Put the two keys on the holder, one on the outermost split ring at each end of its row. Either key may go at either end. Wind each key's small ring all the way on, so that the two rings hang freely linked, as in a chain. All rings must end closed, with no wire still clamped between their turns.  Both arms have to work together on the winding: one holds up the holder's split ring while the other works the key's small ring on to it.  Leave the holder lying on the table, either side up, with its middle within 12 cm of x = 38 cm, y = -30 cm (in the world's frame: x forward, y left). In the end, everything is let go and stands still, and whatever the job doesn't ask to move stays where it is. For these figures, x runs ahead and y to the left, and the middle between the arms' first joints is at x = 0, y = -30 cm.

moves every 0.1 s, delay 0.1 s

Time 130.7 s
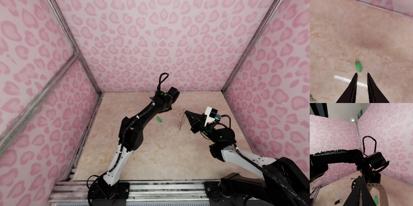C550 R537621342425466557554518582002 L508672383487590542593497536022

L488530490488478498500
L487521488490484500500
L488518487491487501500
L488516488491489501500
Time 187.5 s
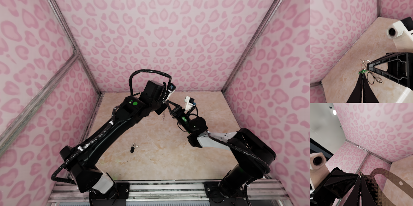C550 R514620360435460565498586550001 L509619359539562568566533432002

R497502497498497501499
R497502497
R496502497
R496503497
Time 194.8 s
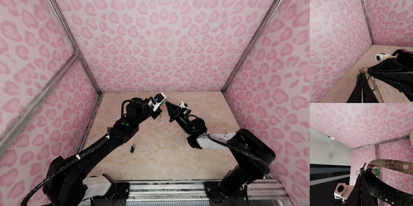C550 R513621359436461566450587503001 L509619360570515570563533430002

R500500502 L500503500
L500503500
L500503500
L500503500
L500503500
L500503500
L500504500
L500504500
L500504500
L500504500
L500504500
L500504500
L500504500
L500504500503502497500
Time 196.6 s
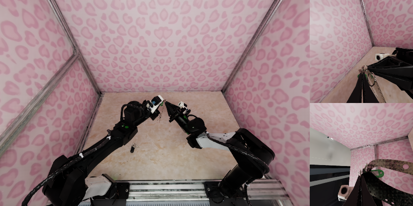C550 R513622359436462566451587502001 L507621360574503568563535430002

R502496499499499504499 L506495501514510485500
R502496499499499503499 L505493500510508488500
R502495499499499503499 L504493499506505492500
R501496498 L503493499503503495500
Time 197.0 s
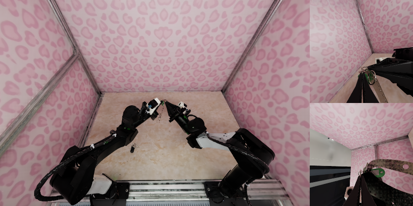C550 R513621360436462567449586500001 L508621360577490563562536430002

R501496498 L503496500502502497500
R501498499 L502498501501501497500
L502499501
L502500501
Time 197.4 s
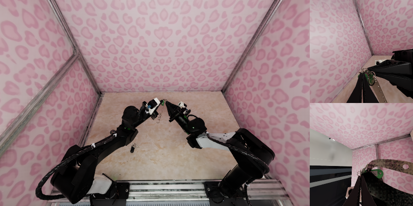C550 R513621359436461566447585500001 L508620360578488562562535430002

hold
hold
hold
hold
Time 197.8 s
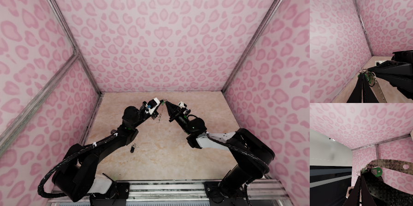C550 R513621359436461566447585500001 L508620360578487562562535429002

hold
hold
hold
hold
hold
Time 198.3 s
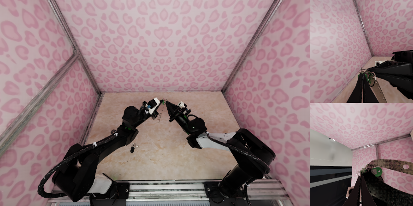C550 R513620359436461566447585500001 L509620360578487561562535429002

L500501501505503495500
L500502501510506490500
L500502501514509486500
R499500498500499501499 L499499498517511484500
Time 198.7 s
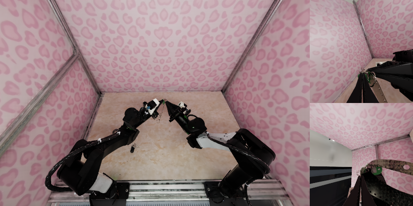C550 R514622360437463568448586499001 L509622362578475557562535430002

R499497497 L499494495513509488500
R500496497 L497491493509506492500
R500496497502498502499 L497488493506504496500
R500498498 L498491495504503498500
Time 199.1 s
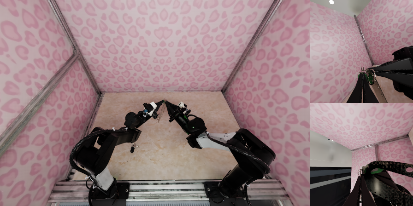C550 R513620359436461566447585500001 L509621361578464551562535430002

L499496497
R500504502
R500505503
R500505503
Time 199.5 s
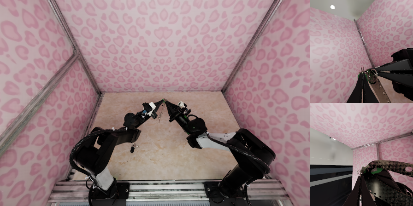C550 R513619358436459565446584500001 L509620360579462548561536429002

R500505503
R500505503
R500505503
R500504502
R499504502
R500504502
R500504503
R500504503
R499504502
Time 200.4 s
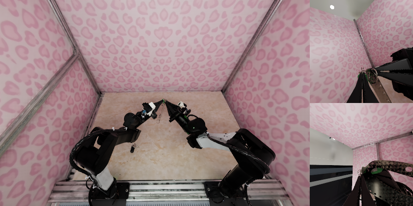C550 R513620359436460565446584499001 L509620361579462548561536429002

R499503501
R500502501
R500502501
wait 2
L500499499500500500514
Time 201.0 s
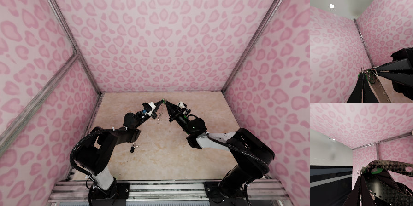C550 R513620359436460566446584499001 L509621361579463549561536429002

L500499499500500500514
L500498500500500500509
R500495497 L498498502
R499494496 L498498502
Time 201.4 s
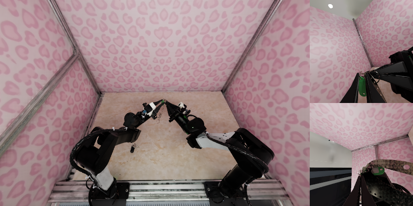C550 R513622360437463568447585498001 L509621360580463547559537428014

R499494495 L498499502
R499494495 L497499501
R500494496 L496500500
R500494496 L493501498
R500494496 L491502497
R500494496 L492502497
R500495498 L494503496
R501496499 L494504497
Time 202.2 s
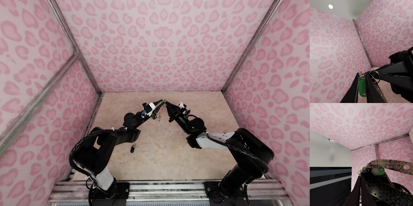C550 R513622359436462566447585498001 L509620360580463547559537428014

R501497499 L494504498
R501497500 L495504498
R501498500 L495503498
R501498500 L495502499
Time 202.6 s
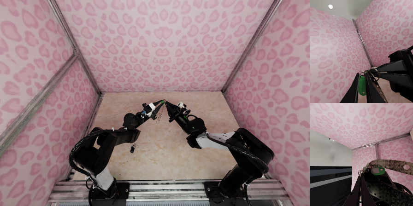C550 R513621359436461566447585499001 L508621359580463547559536428014

R501498500 L496500499
R501498500 L498499500
R501498500
hold
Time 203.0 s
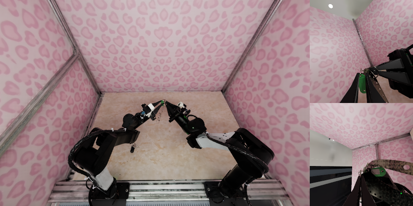C550 R513621359436461566447585499001 L508621359580463547559536428014

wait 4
R501493500504504496499 L497495499496498503500
R501488500508508491499 L494491497493497507500
R500482500511511487499 L492485496489496511500
R499479501513514485499 L493487500487495514500
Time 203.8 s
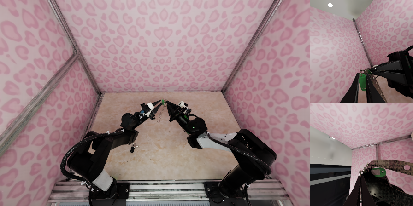C550 R514618358437460566452587507001 L506614356580465548559537428014

R497476502513515484499 L497494505483496517500
R496475504513516483499 L500496510481496518500
R497474505512517482499 L500494511481496519500
R497473505512518481499 L500493509481497520500
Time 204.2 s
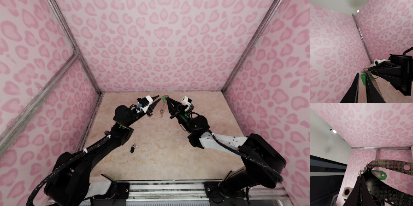C550 R514608357440458568467591526001 L504604355582479554557536426014

R497473505511518481499 L499492508481497520500
R497473505511519480499 L499492506481497520500
R496474505510519480499 L500493505481497521500
R496475505510519479499 L500493504482497521500
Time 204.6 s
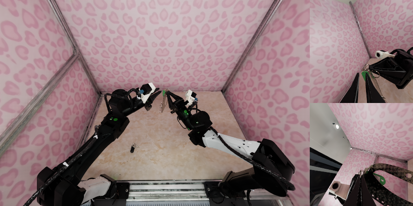C550 R513597357444457571487589543001 L504592356582497557554536424014

R497476505509518479499 L501494504482498521500
R497478506509518479499 L503503507481498522500
R497480505509518479499 L505510508480498522500
R496481504509517479499 L506512506480497523500
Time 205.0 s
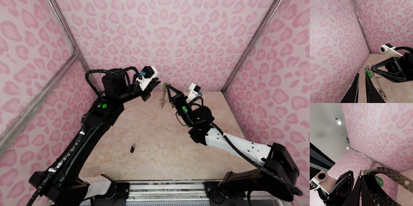C550 R513588357449458575510583554001 L503580357579514559552536422014

R496484504509516478499 L506514504481497523500
R497484503509516479499 L506515503482496523500
R498490503506512484499 L503524501484497518500
R498496502502507490499 L500532500487498514500
